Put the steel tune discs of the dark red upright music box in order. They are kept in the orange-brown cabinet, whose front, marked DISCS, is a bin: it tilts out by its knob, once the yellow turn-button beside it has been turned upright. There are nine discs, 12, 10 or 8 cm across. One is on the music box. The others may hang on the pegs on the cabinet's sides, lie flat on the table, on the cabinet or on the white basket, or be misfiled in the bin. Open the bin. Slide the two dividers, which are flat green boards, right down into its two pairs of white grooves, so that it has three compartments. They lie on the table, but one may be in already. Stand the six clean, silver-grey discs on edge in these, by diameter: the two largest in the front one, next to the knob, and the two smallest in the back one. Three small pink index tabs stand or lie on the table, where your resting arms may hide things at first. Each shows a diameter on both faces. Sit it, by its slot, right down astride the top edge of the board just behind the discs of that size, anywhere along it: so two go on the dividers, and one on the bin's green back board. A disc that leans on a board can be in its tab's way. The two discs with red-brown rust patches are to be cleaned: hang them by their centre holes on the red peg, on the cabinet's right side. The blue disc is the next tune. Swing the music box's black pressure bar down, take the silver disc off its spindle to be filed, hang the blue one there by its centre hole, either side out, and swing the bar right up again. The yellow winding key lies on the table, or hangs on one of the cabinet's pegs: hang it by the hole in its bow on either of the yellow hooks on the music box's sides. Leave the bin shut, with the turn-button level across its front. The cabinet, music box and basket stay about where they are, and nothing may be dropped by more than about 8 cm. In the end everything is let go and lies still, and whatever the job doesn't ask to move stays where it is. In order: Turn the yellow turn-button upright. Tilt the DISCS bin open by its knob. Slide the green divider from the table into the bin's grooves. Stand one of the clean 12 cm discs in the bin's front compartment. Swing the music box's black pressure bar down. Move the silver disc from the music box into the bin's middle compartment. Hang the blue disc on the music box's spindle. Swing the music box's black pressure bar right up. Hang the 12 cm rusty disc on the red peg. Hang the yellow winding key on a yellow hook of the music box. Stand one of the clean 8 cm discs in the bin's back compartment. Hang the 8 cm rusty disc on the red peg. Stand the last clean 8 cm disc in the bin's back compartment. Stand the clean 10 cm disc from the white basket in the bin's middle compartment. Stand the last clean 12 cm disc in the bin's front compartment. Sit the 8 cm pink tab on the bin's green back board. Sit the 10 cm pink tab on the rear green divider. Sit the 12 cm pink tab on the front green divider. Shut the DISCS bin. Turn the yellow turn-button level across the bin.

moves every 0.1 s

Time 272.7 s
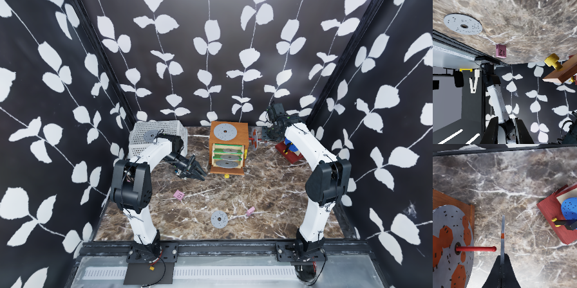C550 R569667400502587549600502493003 L490673345581551470535500594019

R490501499
R490500499
R491500499
R492500499
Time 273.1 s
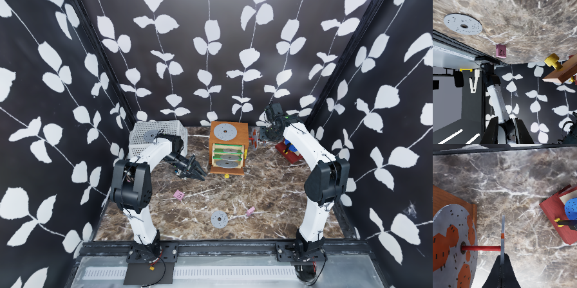C550 R567667400502587548600502494003 L490673345581551470535500594019

R491500499
R490500499
R488500500
R485500500
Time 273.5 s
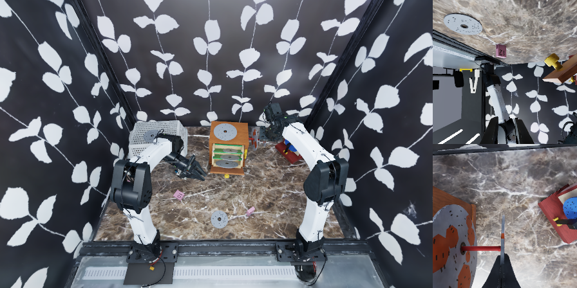C550 R567667400504588548600500492003 L490673345581551470535500594019

R486500500
R487500500
R487500500
R487500500501498502499
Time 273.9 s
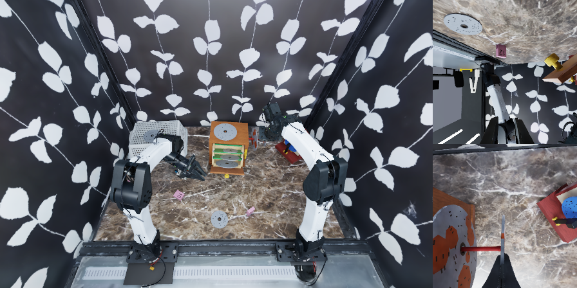C550 R567667400505588548600499491003 L490673345581551470535500594019

R487500500501498502499
R487500500501498502499
R488500500501498503499
R488500500501498503499
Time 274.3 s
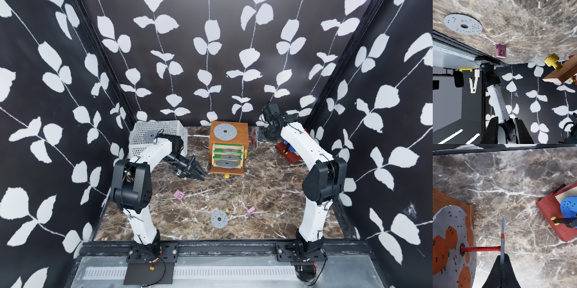C550 R567667400507587548600498490003 L490673345581551470535500594019

R489500500501497504499
R489500500501497503499
R489500500501497503499
R490500500501497503499
R490500500501497503499
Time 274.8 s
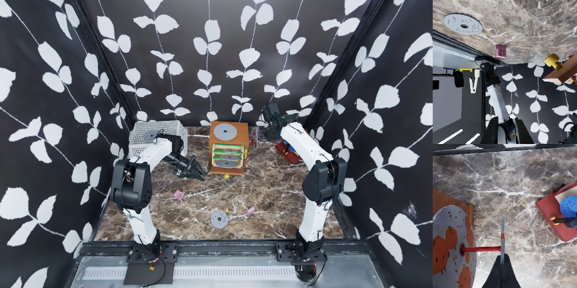C550 R567667400507587548599497490003 L490673345581551470535500594019

R490500500500497504499
R490500500500497504499
R490500500500497504499
R490500500500497504499
R490500500500497504499
R490500500500497504499
R491500500500497504499
R491500500500497504499
R505500500500499502499
R519500500500501500499
R518500500
R517500500
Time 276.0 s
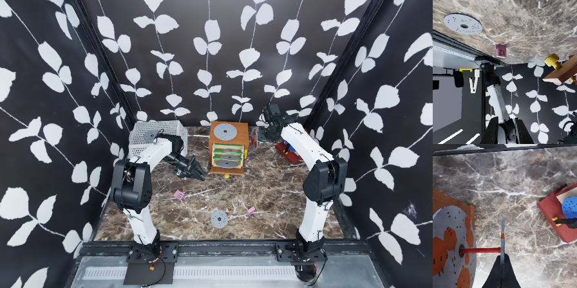C550 R567668401505587549600499491003 L490673345581551470535500594019

R511497500501501499499
R505495501501500499499
R509499498501499500499
R513503494500499502499
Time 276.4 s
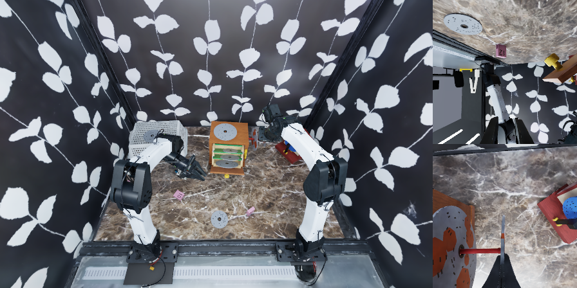C550 R567668401505587549600500491003 L490673345581551470535500594019

R510503494
R506501494
R506500495
R507500495
R507500494
R507500495
R507500494
R507500494
R507500495
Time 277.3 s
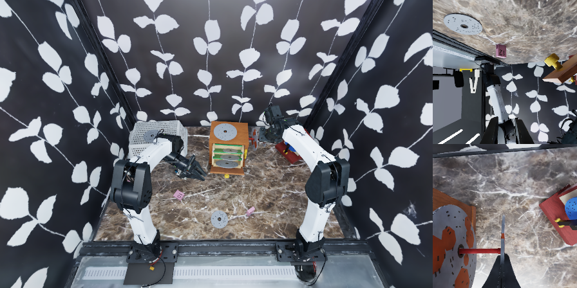C550 R567669400503586551600502492003 L490673345581551470535500594019

R507500495
R506500495
R506500495
R506500495
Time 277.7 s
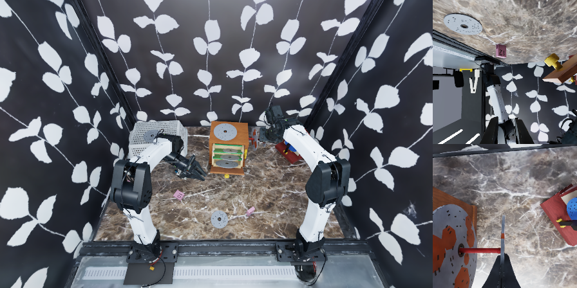C550 R567669400501586550600503493003 L490673345581551470535500594019

R506500495
R506500495
R505499497
R505499498
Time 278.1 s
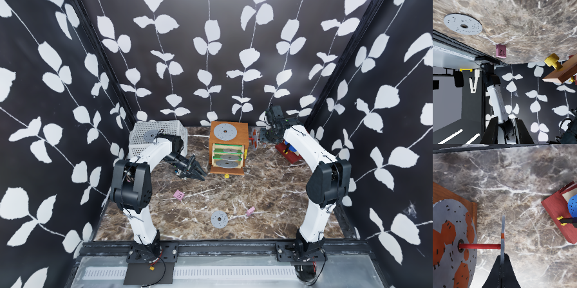C550 R567669399500587549600503493003 L490673345581551470535500594019

R505499500
R506498501501501497499
R506498502501501497499
R505497502502501497499
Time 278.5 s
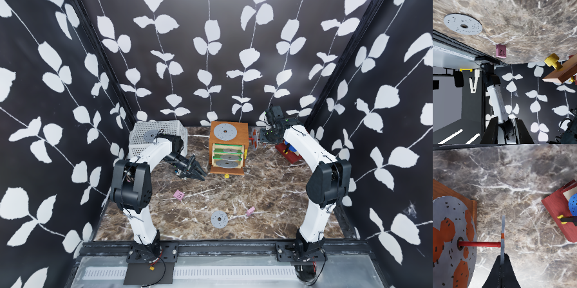C550 R567669398500588548600503494003 L490673345581551470535500594019

R505497503502501498499
R505497503502502498499
R505498503502502498499
R505498503502502498499
R507497503
R509497503501502498499
R509498503
R509498503
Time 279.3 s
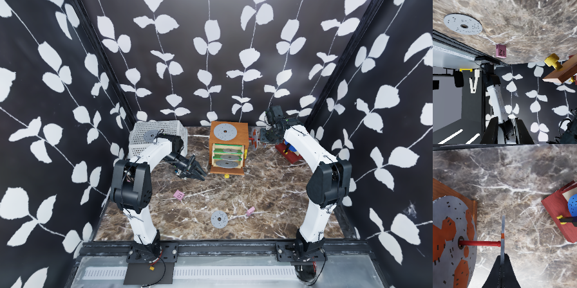C550 R567669398500588548600503495003 L490673345581551470535500594019

R508498503
R508498503
R508498503
R508498503
R506498503
R505498502
